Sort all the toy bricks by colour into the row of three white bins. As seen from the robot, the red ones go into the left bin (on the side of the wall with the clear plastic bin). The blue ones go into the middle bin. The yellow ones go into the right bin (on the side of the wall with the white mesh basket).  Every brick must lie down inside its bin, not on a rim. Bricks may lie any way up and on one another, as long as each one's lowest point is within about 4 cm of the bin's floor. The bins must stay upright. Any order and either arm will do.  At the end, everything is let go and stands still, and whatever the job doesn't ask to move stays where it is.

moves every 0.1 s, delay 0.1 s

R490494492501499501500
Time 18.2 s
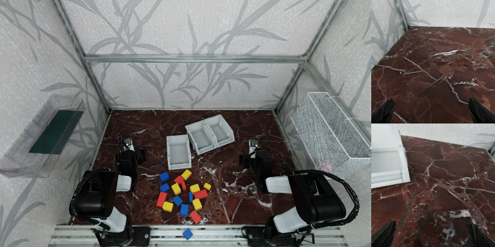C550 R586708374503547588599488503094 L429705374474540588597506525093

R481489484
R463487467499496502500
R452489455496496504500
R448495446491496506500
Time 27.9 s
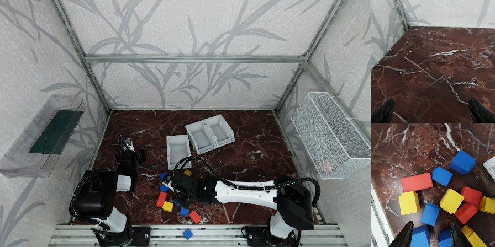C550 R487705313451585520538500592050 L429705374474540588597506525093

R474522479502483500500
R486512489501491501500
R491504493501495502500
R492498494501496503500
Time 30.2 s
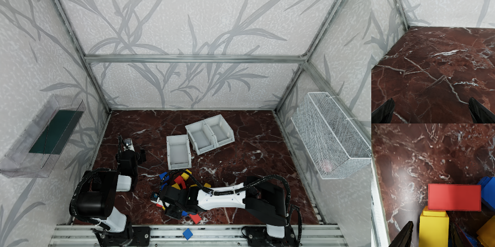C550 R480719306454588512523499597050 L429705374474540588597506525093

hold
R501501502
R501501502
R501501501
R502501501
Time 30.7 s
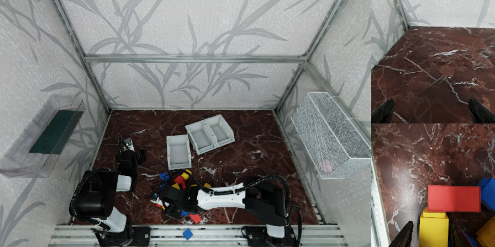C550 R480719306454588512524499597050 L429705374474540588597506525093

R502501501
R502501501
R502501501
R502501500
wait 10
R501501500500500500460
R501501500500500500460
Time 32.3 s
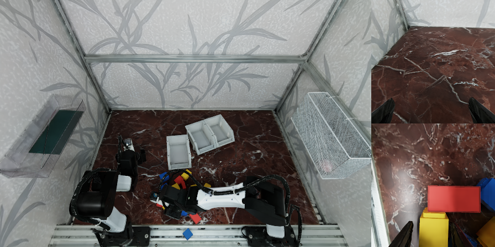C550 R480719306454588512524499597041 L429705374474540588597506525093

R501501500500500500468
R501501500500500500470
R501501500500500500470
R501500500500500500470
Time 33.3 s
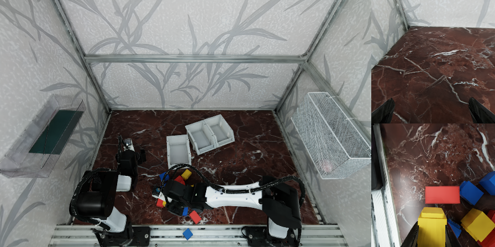C550 R482705310446583516527500596031 L429705374474540588597506525093

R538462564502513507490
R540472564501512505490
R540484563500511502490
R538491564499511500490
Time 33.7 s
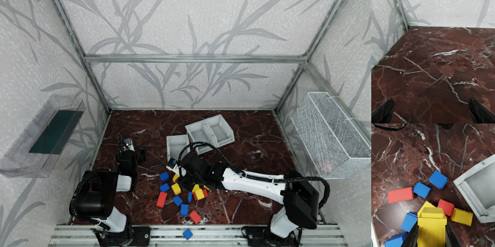C550 R494694333444578527545501589031 L429705374474540588597506525093

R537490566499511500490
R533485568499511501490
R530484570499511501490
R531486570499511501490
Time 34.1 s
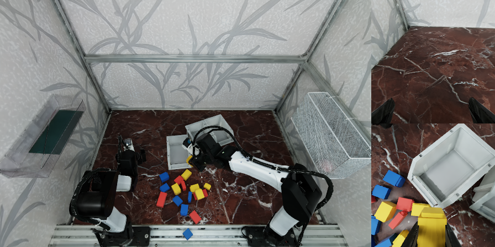C550 R509693356451580535561503579031 L429705374474540588597506525093

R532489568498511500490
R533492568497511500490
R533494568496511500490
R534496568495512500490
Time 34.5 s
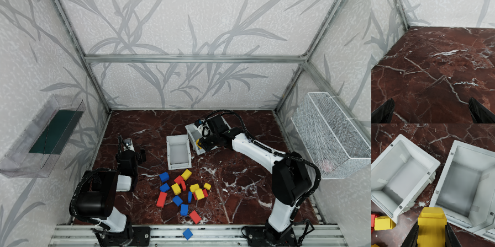C550 R521692380459581541574504567031 L429705374474540588597506525093

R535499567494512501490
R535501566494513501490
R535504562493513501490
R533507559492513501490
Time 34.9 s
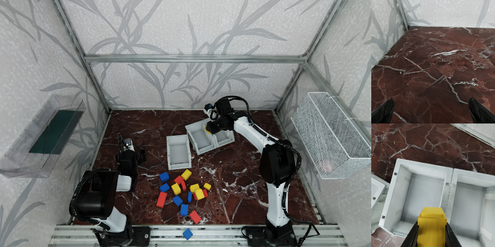C550 R535693408467583544585506552031 L429705374474540588597506525093

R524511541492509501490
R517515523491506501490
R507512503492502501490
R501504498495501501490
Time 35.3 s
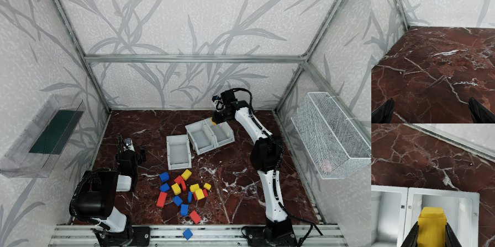C550 R544698421472586542590509542031 L429705374474540588597506525093

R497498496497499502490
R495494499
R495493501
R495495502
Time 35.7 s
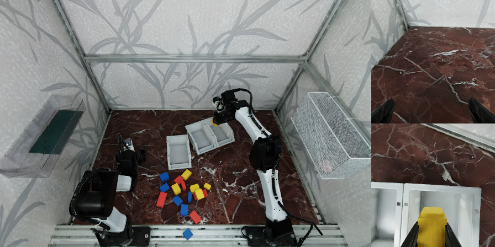C550 R544698420472587540590510542031 L429705374474540588597506525093

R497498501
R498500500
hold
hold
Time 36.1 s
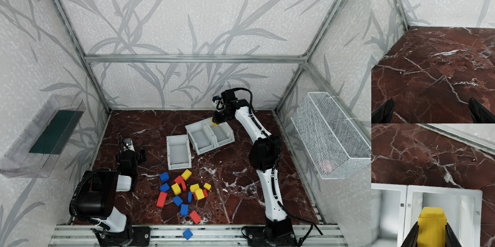C550 R543697420470587539590512543031 L429705374474540588597506525093

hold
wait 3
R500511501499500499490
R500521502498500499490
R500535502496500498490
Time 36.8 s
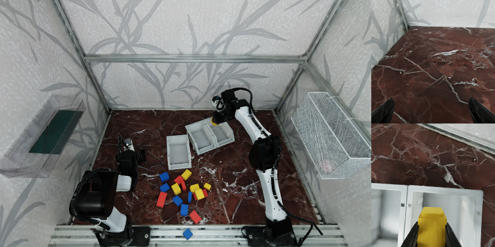C550 R543698420470587539590512543031 L429705374474540588597506525093

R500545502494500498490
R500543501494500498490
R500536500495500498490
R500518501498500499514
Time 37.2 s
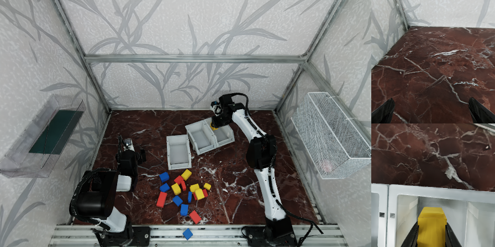C550 R543710420472590533590513542031 L429705374474540588597506525093

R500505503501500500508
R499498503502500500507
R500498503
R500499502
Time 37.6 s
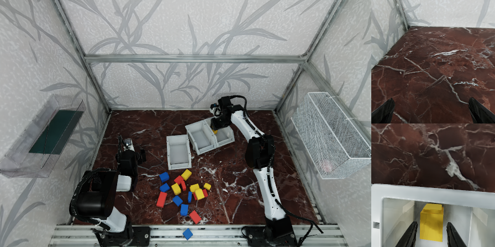C550 R543713419472591531590513542040 L429705374474540588597506525093

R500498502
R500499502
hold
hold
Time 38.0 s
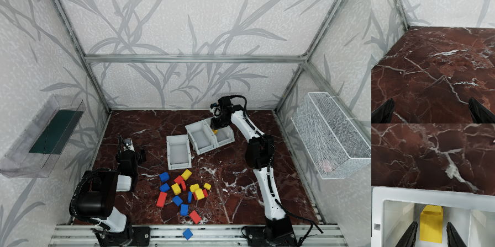C550 R543713420472590532590513542040 L429705374474540588597506525093

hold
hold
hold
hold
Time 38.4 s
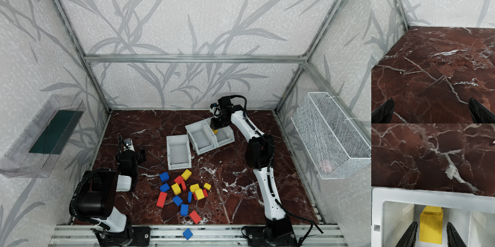C550 R543713420472590532590513542040 L429705374474540588597506525093

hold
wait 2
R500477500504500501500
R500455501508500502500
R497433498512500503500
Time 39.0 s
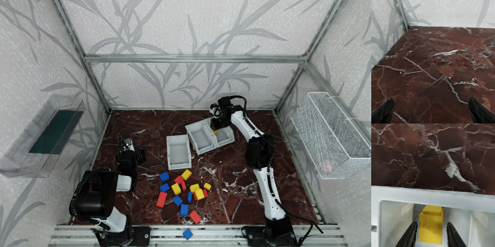C550 R543714419472591532590513542040 L429705374474540588597506525093

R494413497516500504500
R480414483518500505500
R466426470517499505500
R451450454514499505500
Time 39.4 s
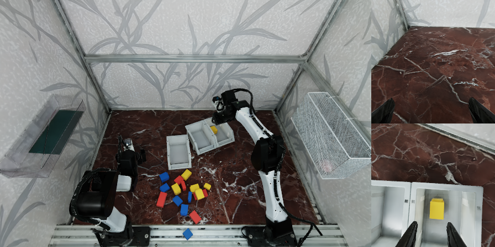C550 R541691413470585543590510543040 L429705374474540588597506525093

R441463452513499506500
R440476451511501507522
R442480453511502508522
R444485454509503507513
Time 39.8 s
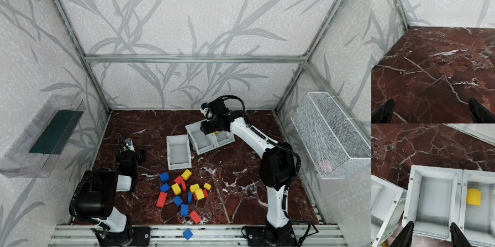C550 R523687395466582545587509549055 L429705374474540588597506525093

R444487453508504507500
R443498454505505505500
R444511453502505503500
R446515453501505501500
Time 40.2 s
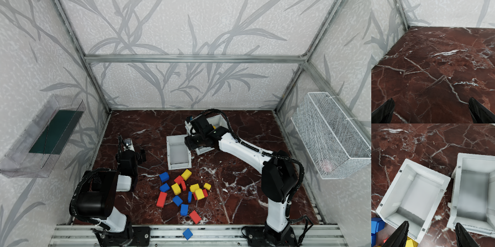C550 R502690373463581546585509552061 L429705374474540588597506525093

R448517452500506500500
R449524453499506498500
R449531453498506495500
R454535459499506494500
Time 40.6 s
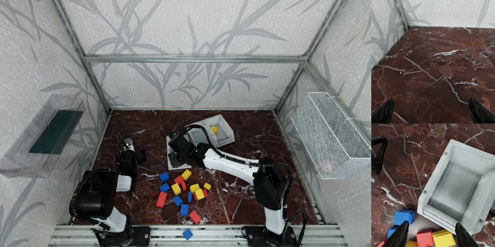C550 R486695356464582545584508553061 L429705374474540588597506525093

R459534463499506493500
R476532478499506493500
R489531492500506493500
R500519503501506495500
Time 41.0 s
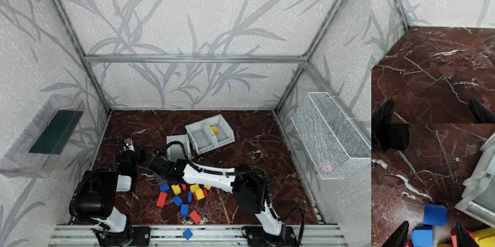C550 R472708341470586542584504554061 L429705374474540588597506525093

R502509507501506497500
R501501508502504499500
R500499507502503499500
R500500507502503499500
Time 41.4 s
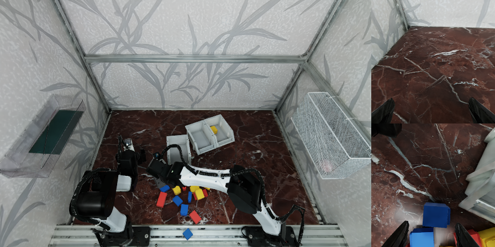C550 R473710341472586543586502552061 L429705374474540588597506525093

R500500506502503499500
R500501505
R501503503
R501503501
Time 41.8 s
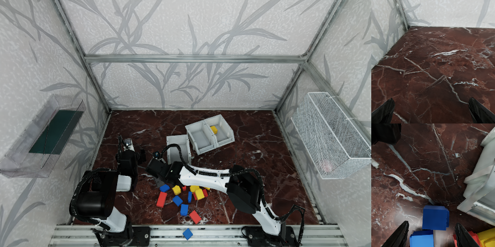C550 R472710342473585545587501550061 L429705374474540588597506525093

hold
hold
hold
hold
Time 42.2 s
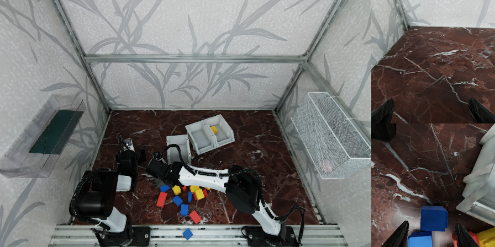C550 R473711342474586545587500549061 L429705374474540588597506525093

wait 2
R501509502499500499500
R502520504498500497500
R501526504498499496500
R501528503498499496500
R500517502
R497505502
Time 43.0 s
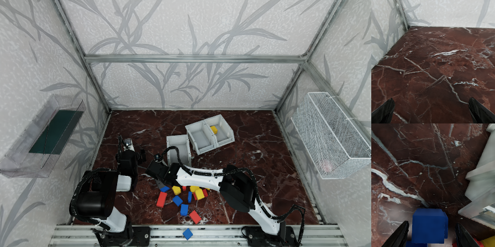C550 R474718343480588543587497549061 L429705374474540588597506525093

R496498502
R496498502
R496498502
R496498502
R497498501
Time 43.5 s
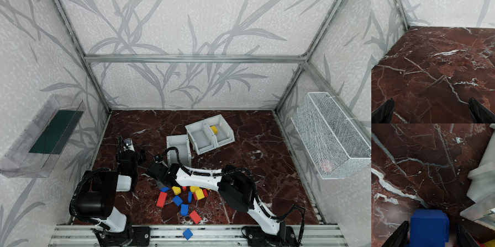C550 R474719343479588543587496549061 L429705374474540588597506525093

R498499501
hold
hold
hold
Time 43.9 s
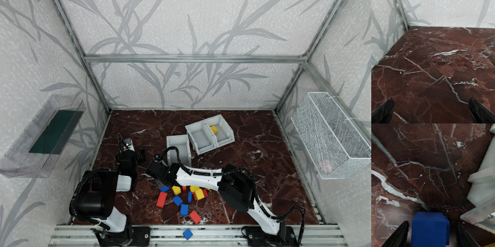C550 R473719344478587543587497549061 L429705374474540588597506525093

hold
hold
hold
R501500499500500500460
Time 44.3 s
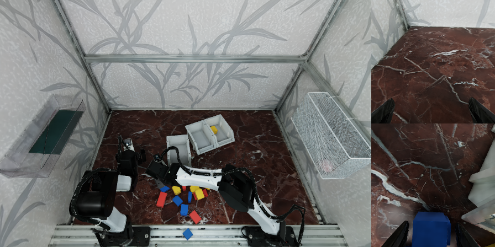C550 R473719343478588543587498550061 L429705374474540588597506525093

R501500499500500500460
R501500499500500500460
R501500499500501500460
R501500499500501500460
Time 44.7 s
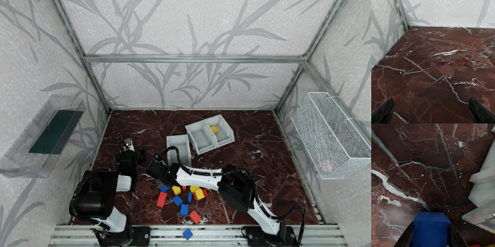C550 R473719343478588543587498550042 L429705374474540588597506525093

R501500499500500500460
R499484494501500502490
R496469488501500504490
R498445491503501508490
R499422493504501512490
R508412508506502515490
